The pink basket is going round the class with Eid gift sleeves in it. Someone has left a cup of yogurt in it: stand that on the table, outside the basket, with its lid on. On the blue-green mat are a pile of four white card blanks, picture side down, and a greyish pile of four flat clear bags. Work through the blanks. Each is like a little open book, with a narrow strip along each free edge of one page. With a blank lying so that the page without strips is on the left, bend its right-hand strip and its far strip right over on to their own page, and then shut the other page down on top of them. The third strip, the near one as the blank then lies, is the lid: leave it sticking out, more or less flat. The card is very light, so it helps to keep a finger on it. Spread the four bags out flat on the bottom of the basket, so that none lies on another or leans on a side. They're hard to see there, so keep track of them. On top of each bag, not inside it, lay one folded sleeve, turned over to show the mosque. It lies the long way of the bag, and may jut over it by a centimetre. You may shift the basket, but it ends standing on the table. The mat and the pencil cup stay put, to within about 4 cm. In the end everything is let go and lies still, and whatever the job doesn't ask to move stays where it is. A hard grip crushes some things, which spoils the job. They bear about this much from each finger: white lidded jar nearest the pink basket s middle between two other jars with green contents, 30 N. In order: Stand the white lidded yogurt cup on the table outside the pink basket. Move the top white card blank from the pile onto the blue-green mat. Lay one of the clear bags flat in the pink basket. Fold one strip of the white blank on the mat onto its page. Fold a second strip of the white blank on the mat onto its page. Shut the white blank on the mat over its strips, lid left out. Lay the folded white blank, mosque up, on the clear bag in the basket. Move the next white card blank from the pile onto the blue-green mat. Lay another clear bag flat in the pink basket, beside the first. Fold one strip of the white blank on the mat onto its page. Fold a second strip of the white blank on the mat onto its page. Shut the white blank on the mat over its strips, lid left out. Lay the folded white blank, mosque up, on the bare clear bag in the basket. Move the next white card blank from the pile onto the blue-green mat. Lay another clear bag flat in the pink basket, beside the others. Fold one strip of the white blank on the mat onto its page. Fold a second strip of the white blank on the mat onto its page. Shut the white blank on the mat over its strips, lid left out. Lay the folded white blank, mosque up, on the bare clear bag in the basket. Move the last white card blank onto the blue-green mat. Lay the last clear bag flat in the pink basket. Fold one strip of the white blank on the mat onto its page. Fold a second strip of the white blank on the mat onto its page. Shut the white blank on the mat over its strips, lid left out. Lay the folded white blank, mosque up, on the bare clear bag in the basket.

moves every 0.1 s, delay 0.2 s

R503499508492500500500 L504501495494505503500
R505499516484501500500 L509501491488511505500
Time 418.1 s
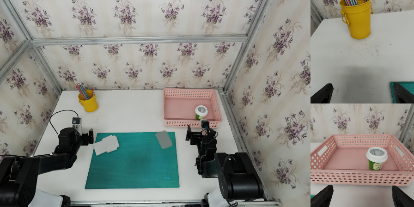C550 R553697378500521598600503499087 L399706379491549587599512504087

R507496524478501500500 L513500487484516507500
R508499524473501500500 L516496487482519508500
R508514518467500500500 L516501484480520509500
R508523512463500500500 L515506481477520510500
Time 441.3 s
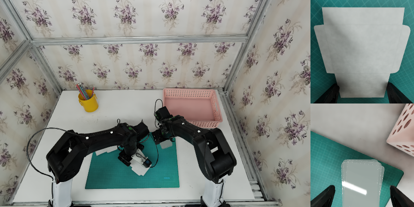C550 R509715372488595530592499540082 L468722344499600498440498420068

R500500499499500500495 L501499503502500500514
R500500500500500500495 L501499503502500500512
R501500500500500500494 L501500503502500500508
R501500500500500500494
R501500500500500500494 L498500498
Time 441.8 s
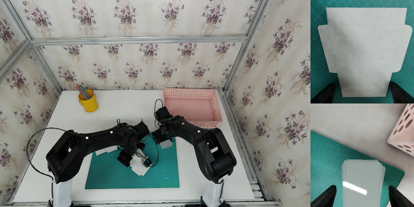C550 R508715372488595530591499540077 L469722345500600499440500420081

R501500500500500500494 L498500497
R501500500500501500494 L498500497
R501500500500501500494 L498500497
R500500500500501500494 L498500497
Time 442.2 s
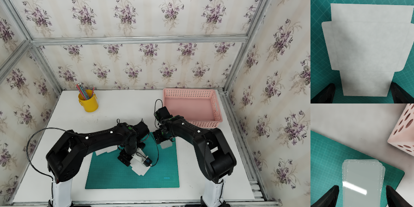C550 R508716372488595529591499540069 L469722346500600501440501420081

R500499500500501500494 L499500497
R500499501500501500494 L499500497
R500499501500500500494
R500499501500500500494
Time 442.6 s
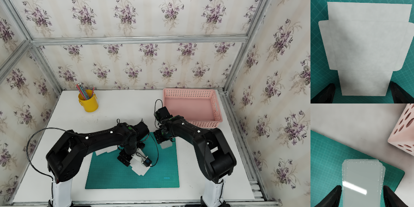C550 R508716372488595529591499541061 L468722345499600500440500420081

R500499501500500500495
R500499501500500500495
R500499501500500500507 L501491500502500498500
L501482501505500496500
R500487500 L501474500507500494500
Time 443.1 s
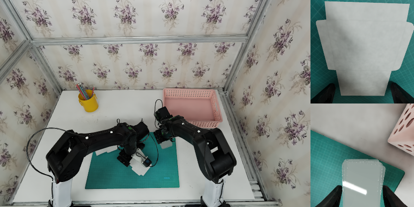C550 R508716372488595529591499541060 L468722345499600500440499420081

R501475499 L501466500509500493500
R501463499 L504467498514500489495
R500454500 L506474494517500487495
R501448499 L507483489520500485494
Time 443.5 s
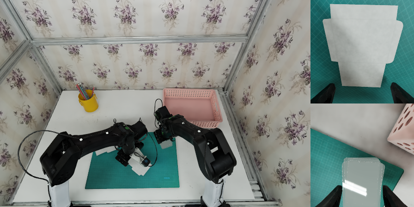C550 R509714372489595528591499541060 L467717345502600504440505420080

R502447497 L512486491522500482494
R503448495 L516486495525499480494
R504450494 L518484498526498478494
R516461503501503500500 L519483500526498478494
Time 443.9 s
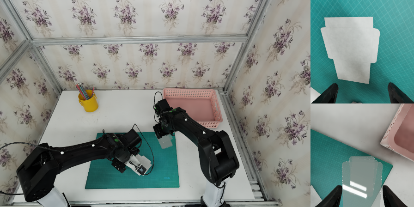C550 R508702373488595528591499540060 L465714337511598518439521423071

R528471511501506500500 L520481502525497477494
R531481513501507500500 L520480506521497480494
R535486518501508500500 L519480507519497480494
R533489521502507500500 L519480507519497481494
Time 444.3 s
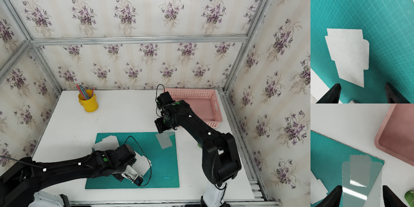C550 R512693375489595528593500537060 L466715332524590535442543431063

R535491525502507500500 L516482503519498481494
R525496519501504500500 L516481504515498484494
R525498519500504500500 L517485509512497486494
R527498520500505500500 L519490513509497487494
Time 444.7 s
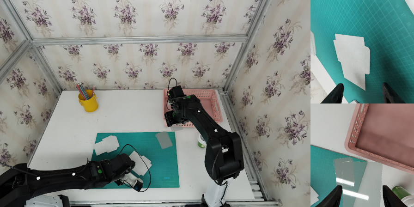C550 R524691381492595531596499527060 L468715330533582546446557438054

R532496526501506500500 L517498512507497489494
R526496520501505500500 L513501508505498492494
R526497519501505500500 L512495507504498492494
R527497519501505500500 L512489506504498492494
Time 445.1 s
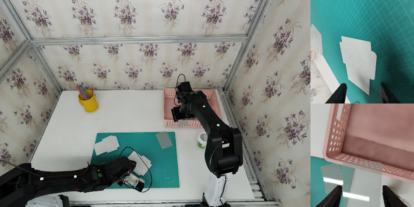C550 R533691388495595531598499519060 L470716331537578551450563440045

R532497525501506500500 L511488506504498492494
R526497519501505500500 L509489505504499493494
R527497519501505500500 L509489505504499493494
R527497519500505500500 L508491504503499494494
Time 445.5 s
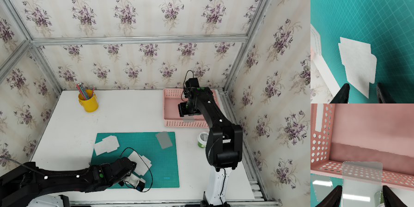C550 R542691394497595531599499512060 L471717332537577552451564440037

R530497524501506500500 L505493502502499496494
R526498519501505500500 L502496501501499497494
R524500513500504500500 L500497501501500499494
R518498511499503500500 L500498500500500499494
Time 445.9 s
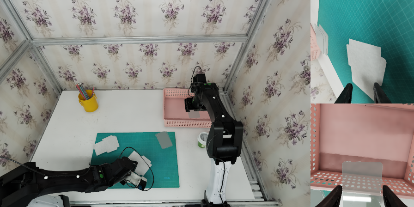C550 R550691401499595532600499505060 L473715333540574554455567442028

R516497513500503500500 L500498500500500500494
R514498511 L500498500500500500494
R513499507500502500500 L500499500500500500494
R512499505 L500499500500500500494
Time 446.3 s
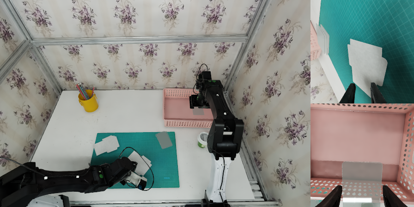C550 R556691406501595532600499500060 L473715333541573554455568442020

R510498506500502500500 L500500500500500500494
R509498506 L500500500500500500495
R509498507 L499500500500500500495
R510499506500502500500
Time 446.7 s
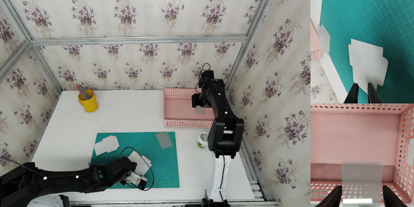C550 R559691407502595532600499497060 L473714333541573555456568442011

R508499504
R505499502
R503499501
R502498501
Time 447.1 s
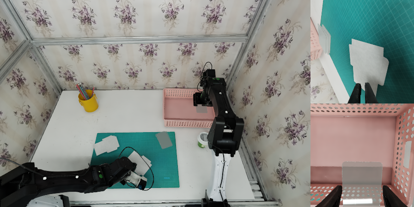C550 R562691409502595532600499496060 L473714333541573555456569442004

R502498501
R502498501
R502499501
R502500501
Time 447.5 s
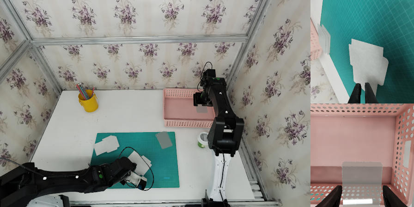C550 R562691409502595532600499496060 L473714333541573555456568442004

hold
hold
hold
hold
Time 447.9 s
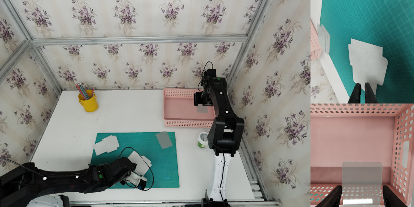C550 R562691409502595532600499495060 L473714333541573555456568442004

hold
R499515500
R499530499
R499543498
R499543500
R499532506505500500500
R500523510507500500500
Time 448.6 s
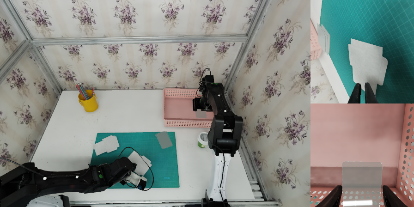C550 R562703407502596527600499495060 L473714333541573555456568442004

R500519509506500500500
R500517508505500500500
R500517506504500500500
R499518504
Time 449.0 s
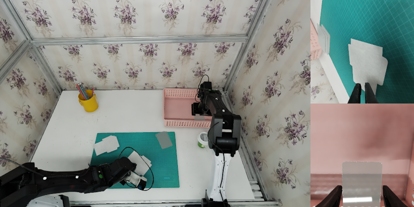C550 R562711408502596529600499495060 L473714333541573555456568442004

R499518502
R499517501
R499516500
R499513499
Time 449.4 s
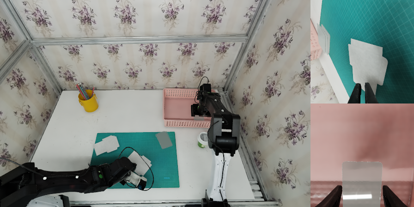C550 R562715409502595532600499495060 L473714333541573555456568442004

R499513500
R499513500
R499512500
R499510499
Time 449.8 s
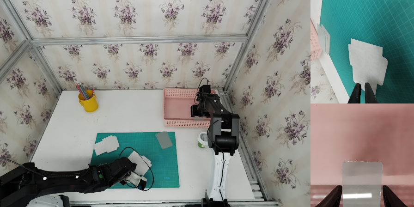C550 R562717410502595532600499495060 L473714333541573555456568442004

R499507498
R499505498
R499505498
R499505497
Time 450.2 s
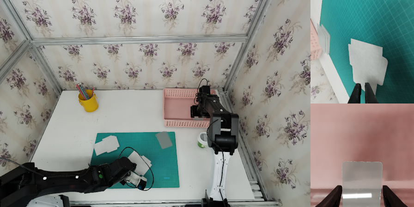C550 R562719410502595532600499495060 L473714333541573555456568442004

R499503498
hold
hold
hold
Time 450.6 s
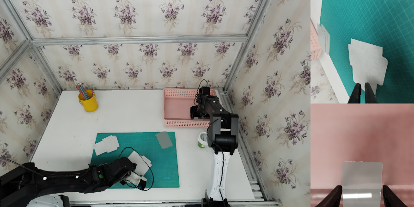C550 R562720409502595532600499495060 L473714333541573555456568442004

R500499500500500500514
R500499500500500500506
hold
hold
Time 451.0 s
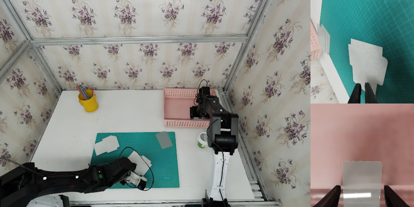C550 R562720410502595532600499495067 L473714333541573555456568442004

hold
hold
hold
R500499500500500500513
R500499500500500500512
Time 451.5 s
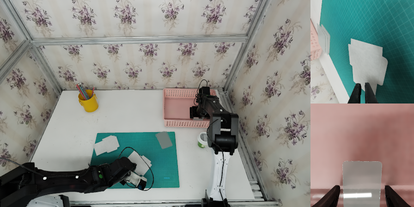C550 R562720410502595532600499495066 L473714333541573555456568442004

R500499500500500500507
hold
hold
hold
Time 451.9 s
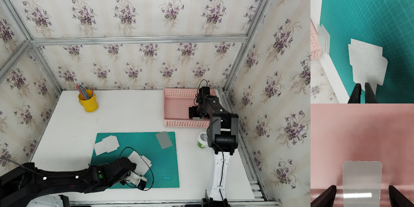C550 R562720410502595532600499495078 L473714333541573555456568442004

R500480500
R500460500
R500442501
R500431501
R498429495
R497429489
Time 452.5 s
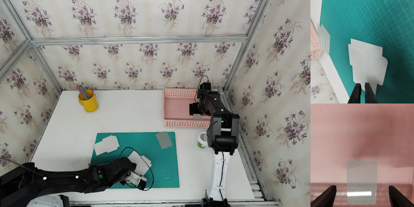C550 R562712411502595531600499495078 L473714333541573555456568442004

R486445477498496500500
R476461467496491500500
R471475463494489500500
R466484463494486500500
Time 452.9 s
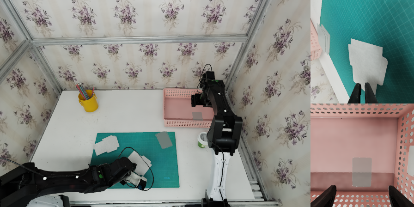C550 R562695411502595532600499496078 L473714333541573555456568442004

R465490464495486500500
R465492462495486499500
R474489472498489500500
R474486474499489500500
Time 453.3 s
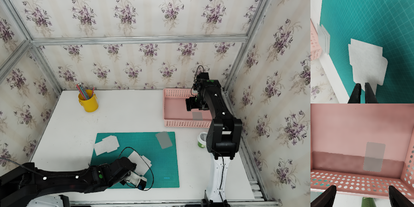C550 R552693400498597525600500508078 L473714333541573555456568442004

R473487472499488500500
R468489466497486500500
R473489473498488500500
R473490472498489500500
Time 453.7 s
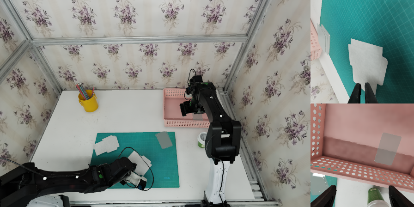C550 R543692393496598521598500519078 L473714333541573555456568442004

R474492470498489500500
R469493464497487500500
R474491473498489500500
R475494473498489501495
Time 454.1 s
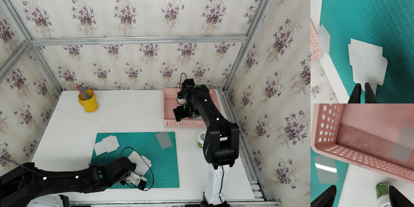C550 R534692385494599516595501530078 L473714333541573555456568442004

R475499471497489501495
R472503465496488500494
R475499473498490501500
R475499474499489501494
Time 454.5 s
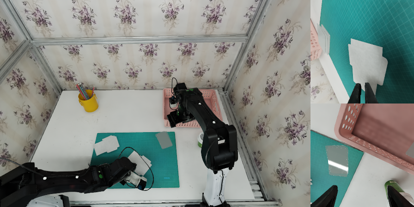C550 R526694377493599510591502540073 L473714333541573555456568442004

R476500473499489501494
R472503468498488501494
R476500475499490501494
R475501476499490502494
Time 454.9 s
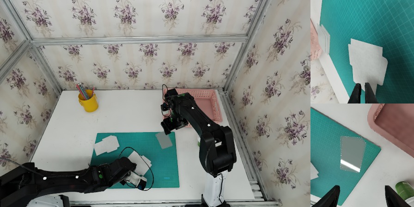C550 R518697369492600505587504550066 L473714333541573555456568442004

R475502475499490502494
R471505469498488502494
R476501475498490502494
R476501475498490502494
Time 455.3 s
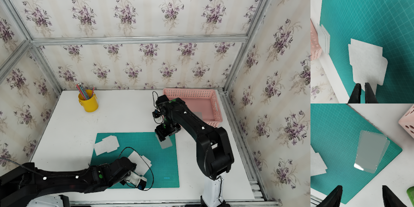C550 R510700362492600500581506559058 L473714333541573555456568442004

R476502475498490502494
R472506470497489501494
R477505473497491501494
R477507475496491501494
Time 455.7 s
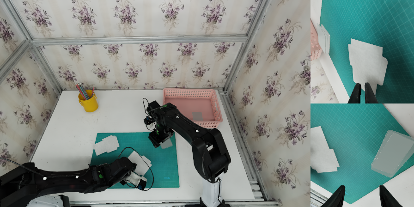C550 R501702354491600497574509567049 L473714333541573555456568442004

R480510476496492501494
R480513476495491500494
R480515476495491499494
R487513482495494499494
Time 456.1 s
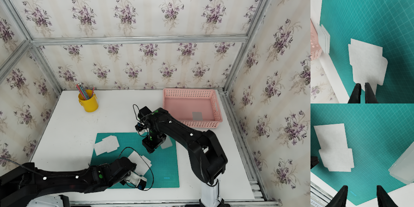C550 R492703347490599494565511575040 L473714333541573555456568442004

R492513490497497499494
R495513494498499499494
R495515496
R496516494
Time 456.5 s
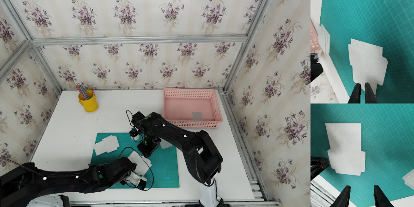C550 R489706344491599491561513578033 L473714333541573555456568442004

R496515494
R497514494
R497513495498499499500
R498513495
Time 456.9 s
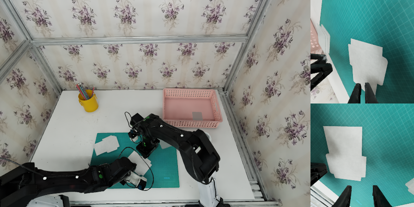C550 R487709344491599491561513578030 L473714333541573555456568442004

R499511494
R500508494
R500507493
R501506493
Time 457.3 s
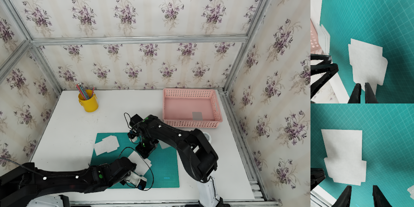C550 R486711344491599491561513579030 L473714333541573555456568442004

R501506493497500499500
R501506493497500499500
R501505494
R501503496
R501501498
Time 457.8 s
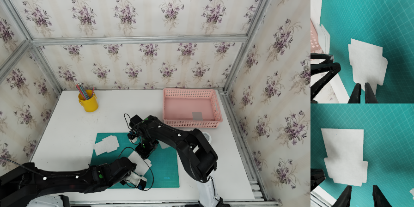C550 R486712343491599490560514579030 L473714333541573555456568442004

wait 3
R499506500 L502506501
R497512500 L504512502
R496512501 L504512502
R495512502 L503513502500501501500
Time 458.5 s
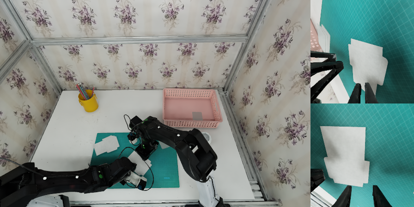C550 R486714343492599488561514578030 L473714333541573555456568442004

R494510503501501501500 L504509503
R494509503 L505508503
R495509502 L504508502
R495507503 L503509502
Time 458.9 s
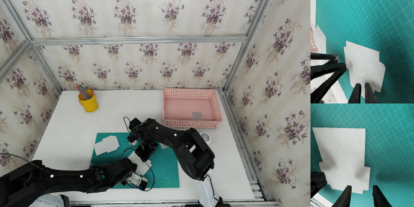C550 R485717342492599488561514578030 L474718333541573554455568442004

R495506503 L503510502
R496504503 L503509502
R496504503 L503508502
R496504503 L503507502
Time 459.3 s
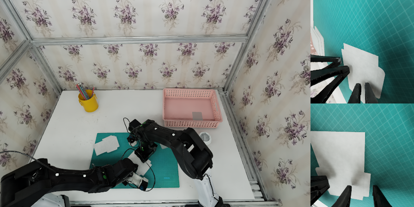C550 R485720343492599488561515578030 L474720334541573554455568442004

R497504503 L502506502
R497503502 L501505502
R497503502 L500505501
R497503502 L500505501
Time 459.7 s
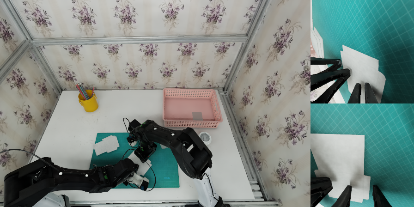C550 R484720343492599488561514578030 L475720334542573555455569443004

R497502502 L500505500
R498503502 L500505500
R498503502 L499505500
R497502502 L499505500
